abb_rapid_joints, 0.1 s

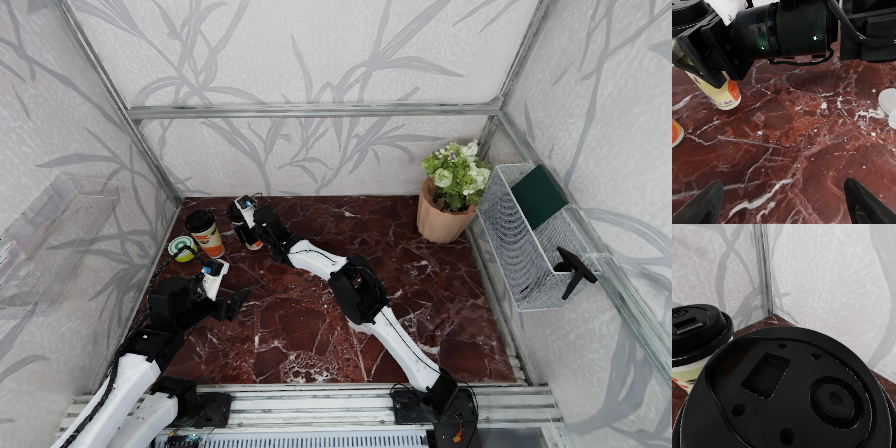R joints 46 149 125 9 0 0, 504 221 160, 67 69 -26, 72 -70 1, 79. L joints -10 41 24 -13 17 10, 261 207 171, 76 -43 -48, -49 -87 0, 86. Camera -124 -66 894, 63 0 -77, -2 -100 -1
T_ROB_R: MoveAbsJ [46.0,149.3,124.7,9.4,0.3,-0.2], vmax, fine, tool0;
T_ROB_R: g_MoveTo 79.1;
T_ROB_L: MoveAbsJ [-9.9,40.6,23.9,-13.4,17.3,9.6], vmax, fine, tool0;
T_ROB_L: g_MoveTo 85.8;

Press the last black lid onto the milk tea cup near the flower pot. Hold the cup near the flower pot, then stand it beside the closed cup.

T_ROB_R: MoveAbsJ [45.9,150.8,121.3,14.9,0.3,-0.2], vmax, fine, tool0;
T_ROB_R: g_MoveTo 77.7;
T_ROB_L: g_MoveTo 86.5;
